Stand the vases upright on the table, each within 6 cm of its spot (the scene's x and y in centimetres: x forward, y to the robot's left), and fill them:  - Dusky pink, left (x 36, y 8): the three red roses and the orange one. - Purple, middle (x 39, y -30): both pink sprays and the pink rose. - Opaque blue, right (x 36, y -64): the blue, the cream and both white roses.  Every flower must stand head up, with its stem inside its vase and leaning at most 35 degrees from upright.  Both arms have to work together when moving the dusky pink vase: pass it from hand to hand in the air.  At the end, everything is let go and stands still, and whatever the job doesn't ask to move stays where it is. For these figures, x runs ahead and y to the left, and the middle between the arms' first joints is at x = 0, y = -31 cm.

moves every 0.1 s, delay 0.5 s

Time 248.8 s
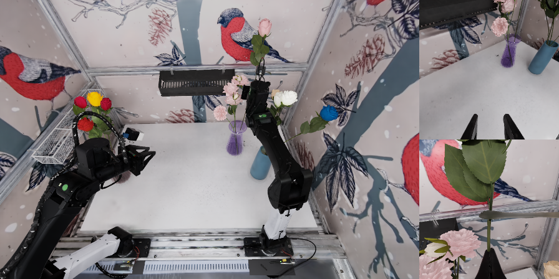C550 R547606422518497598598505482003 L443627343553543573581501441030

R487527486510500503498
R488527486509500503498
R489525487509500503498
R489524490508500503498
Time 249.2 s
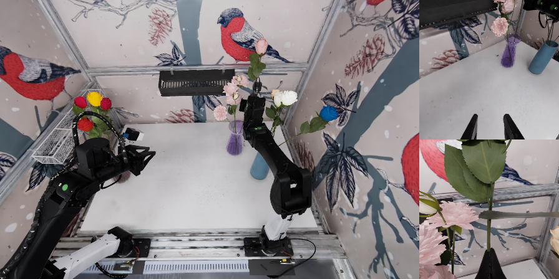C550 R546622420519498598598505482003 L443627343553543573581501441030

R489525493505500502498
R489530497502500501498
R491525499
R493519500
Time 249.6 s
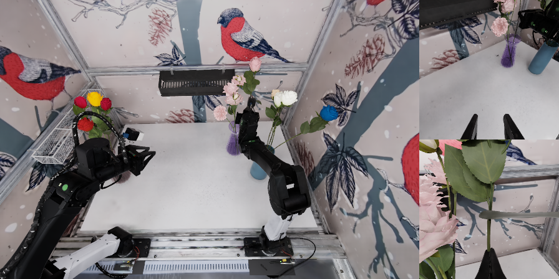C550 R542638417518497598598506482003 L443627343553543573581501441030

R494510500
R494507500
R494508501
R495509501
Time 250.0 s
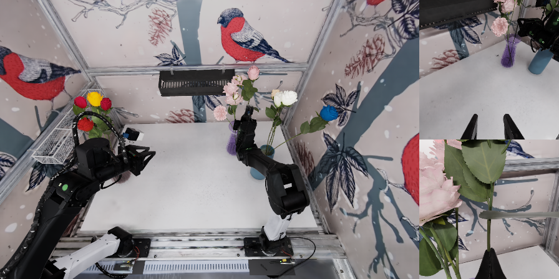C550 R541644414518494598598508482003 L443627343553543573581501441030

R497508501
R499505500
hold
hold
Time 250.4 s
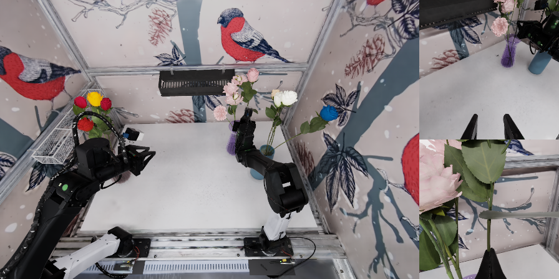C550 R540646414518493598598508482003 L443627343553543573581501441030

hold
hold
hold
R500501500499500500528
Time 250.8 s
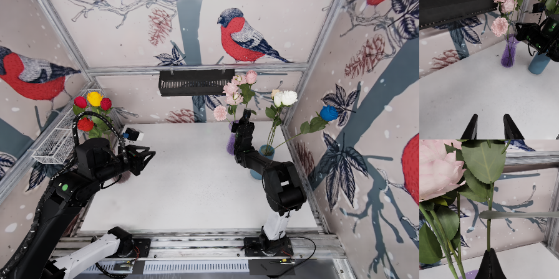C550 R539648414518494598598508482003 L443627343553543573581501441030

R500501499499500500528
R500500498499500500520
R501500498
R500499486
R498497474499501500500
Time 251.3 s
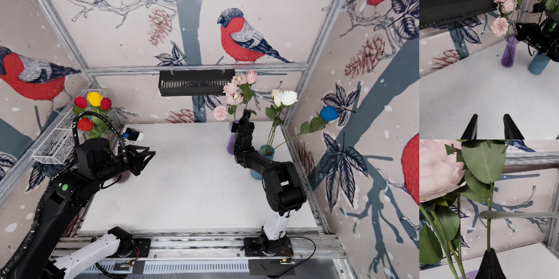C550 R539648414518494598598508482006 L443627343553543573581501441030

R496492460
R496479452503502501500
R496477447502502501500
R495484445500502501500
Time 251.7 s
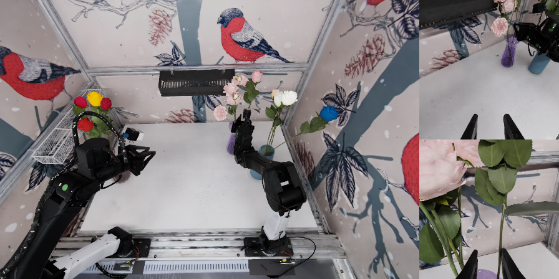C550 R539649414518494598598508482029 L443627343553543573581501441030

R494503454494500500516
R493521463488498499516
R497530479486498498533
R499532488486498498525
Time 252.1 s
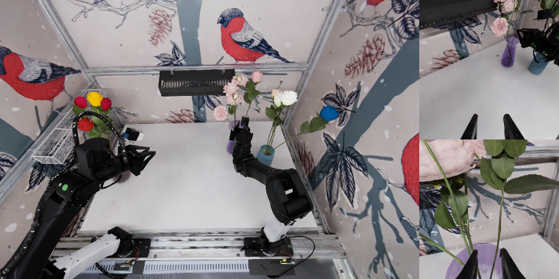C550 R536651403517497598598507483029 L443627343553543573581501441030

R499528489488498499537
R498524485489498499525
R494528480487495499514
R493531477486494500500
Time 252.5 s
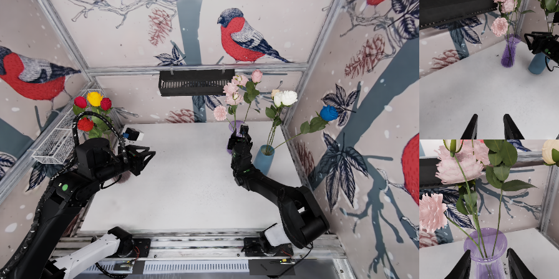C550 R532650389515500599599507485050 L443627343553543573581501441030

R495531489487494500500
R496529502489494500500
R500521515492497499500
R503517523494499499500
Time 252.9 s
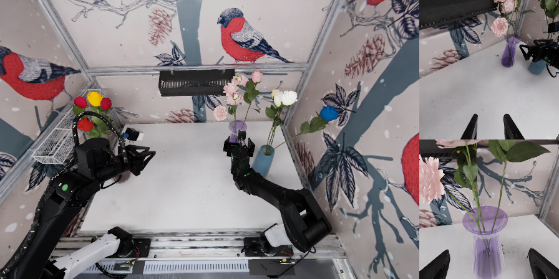C550 R531660385513512598599503487093 L443627343553543573581501441030

R504506519
R502493513
R500488507502499502500
R500487506
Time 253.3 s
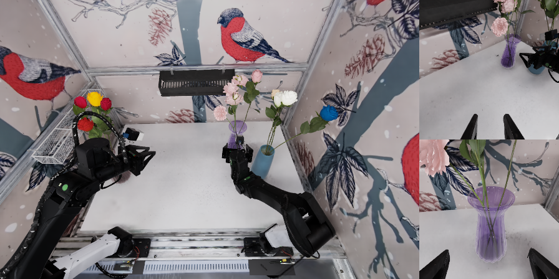C550 R528670383507524597600500492093 L443627343553543573581501441030

R501488506
R501488506
R501490504
R501495501
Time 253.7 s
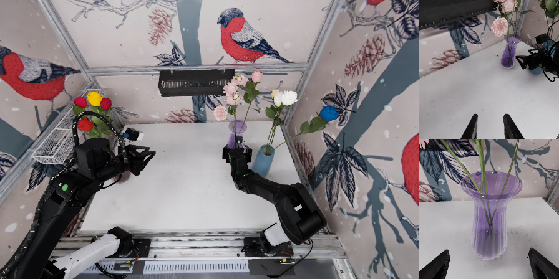C550 R529675386508528596600498492093 L443627343553543573581501441030

hold
hold
hold
R501498499
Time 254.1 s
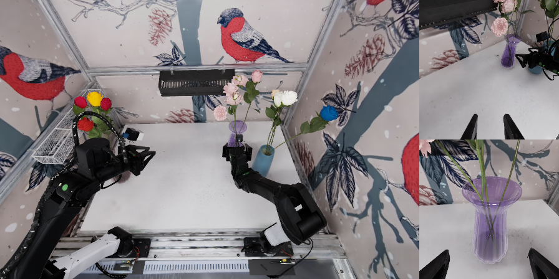C550 R529672388508526596600500492093 L443627343553543573581501441030

R501497500
R500497500
R500497500
R500498500
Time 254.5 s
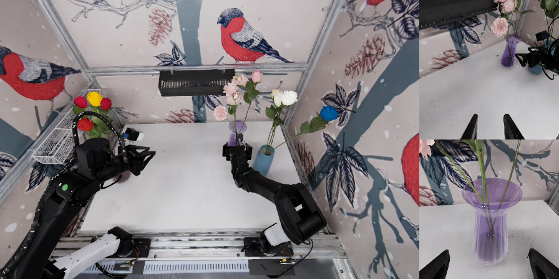C550 R529672388507527596600500492093 L443627343553543573581501441030

hold
hold
hold
R500500515501499500500
R500500529501498500500
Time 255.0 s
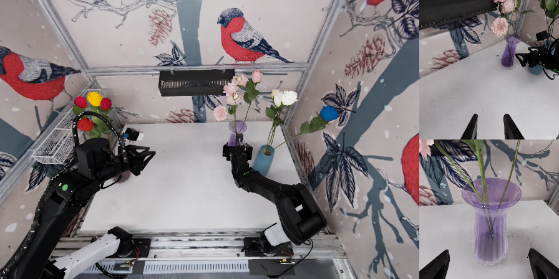C550 R530672388508527596600500492093 L443627343553543573581501441030

R502505544
R502512550
R501515547
R500513542499498499500
R499509536
R499508531501499499500
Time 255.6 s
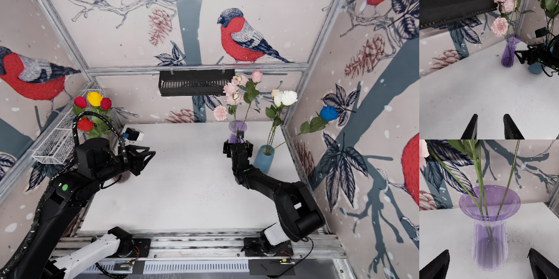C550 R531670393508526596600501492093 L443627343553543573581501441030

R499510520
R499512510
R498511505
R498508504
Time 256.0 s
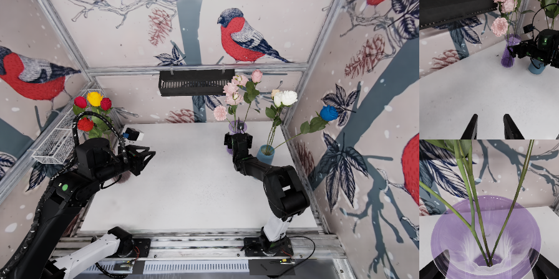C550 R533673407508527596600502491093 L443627343553543573581501441030

R498508504
R498508504
R498508503
R499504502
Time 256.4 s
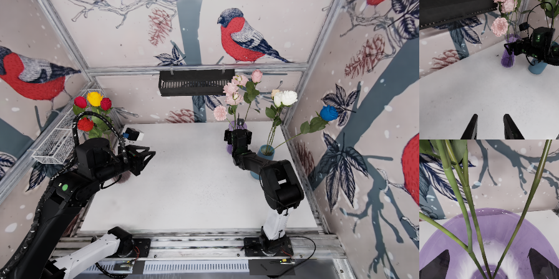C550 R533673413509526596600502491093 L443627343553543573581501441030

hold
hold
hold
R500502500499500500460
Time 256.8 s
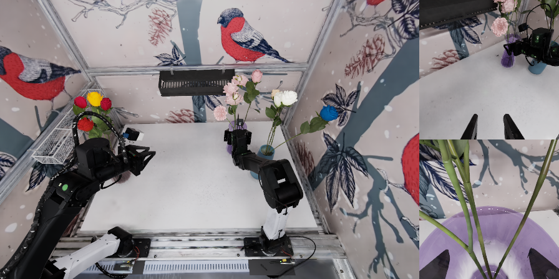C550 R533674413508526596600501491093 L443627343553543573581501441030

R500502500499500500460
R500502500499500500475
R500502500499500500476
R500502499499500500476
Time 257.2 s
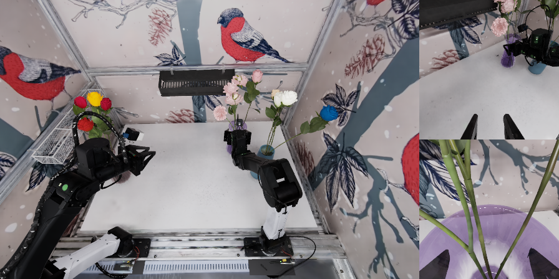C550 R532675414508526596600500491093 L443627343553543573581501441030

hold
R500501500
R500500500
R500490501503501501490
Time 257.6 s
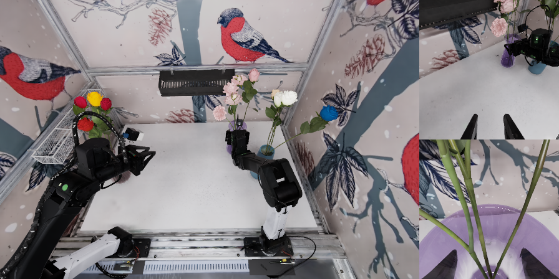C550 R532675414508526596600501492075 L443627343553543573581501441030

R500481503507501502490
R500470503510501503490
R499459504514501504490
R500443503514500504490
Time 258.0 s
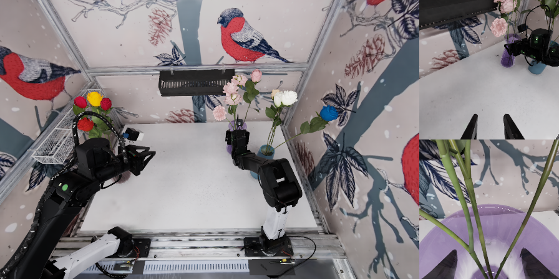C550 R532675414508526596600501492075 L443627343553543573581501441030

R500427502514500504490
R492412500514497504490
R485398495516494505490
R465392485519487506490
R448388477523481507490
R433395470524476509490
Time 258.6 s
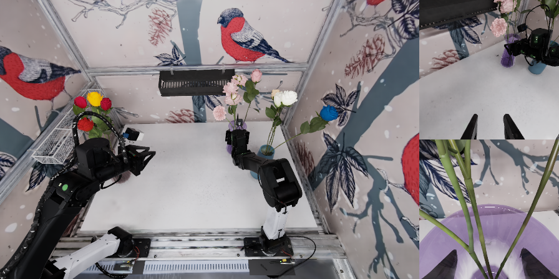C550 R532675414508527596600500492075 L443627343553543573581501441030

R428404466524474510490
R442415468523478510490
R457424471522483509490
R467424474522486510490
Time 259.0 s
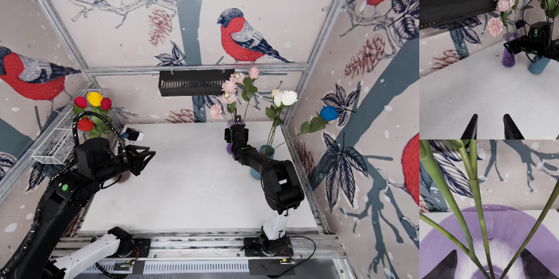C550 R529671413503535594600497497075 L443627343553543573581501441030

R469422475522486510490
R457415469524482512490
R445408461525477513490
R438408454527474515490
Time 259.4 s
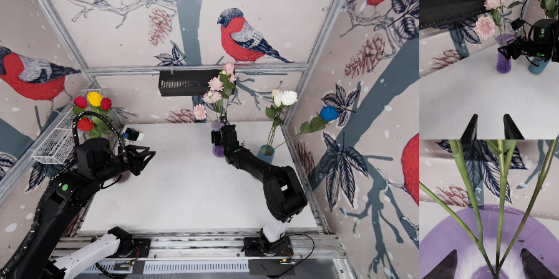C550 R507665404478533592597500523075 L443627343553543573581501441030

R436411450527472517490
R452426457526478517490
R466438467526484518490
R484445481525492518490
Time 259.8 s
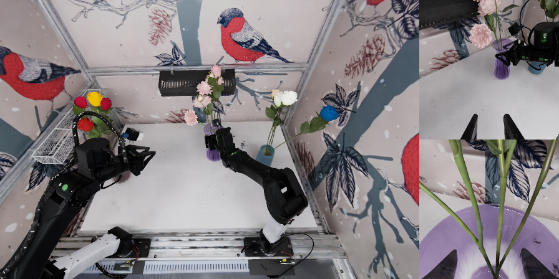C550 R497665398466535587593500536075 L443627343553543573581501441030

R493448493524497518490
R496446500524499519490
R495447503523500518490
R495451504522500517490
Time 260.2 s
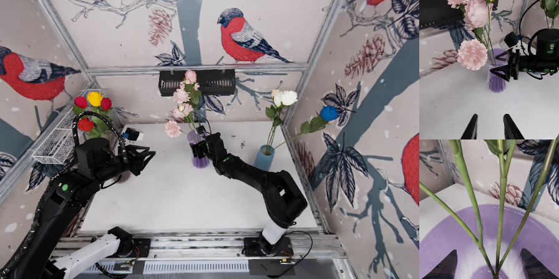C550 R478665385443533576580501560075 L443627343553543573581501441030

R496452503520500516490
R497461502516500512490
R498477500510500507490
R500487498506500504490
